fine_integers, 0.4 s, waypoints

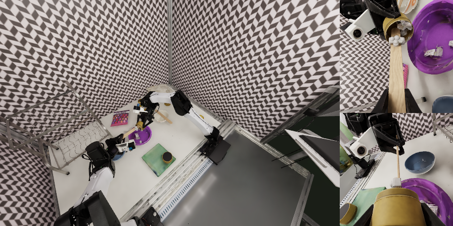R 403 -20 128, -32 92 -24, 88 19 -43, 62. L 395 116 156, 56 -75 -36, -37 15 -91, 19. Camera -33 141 765, 45 -45 -77, -71 -71 0
40321,-1978,12836,-13887,-12200,-5440,6218,39491,11568,15648,-9902,21882,-16178,1947

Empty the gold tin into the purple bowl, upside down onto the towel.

40403,-2113,12657,-13908,-12298,-5412,2162,39171,11329,15636,-9703,22007,-15990,0
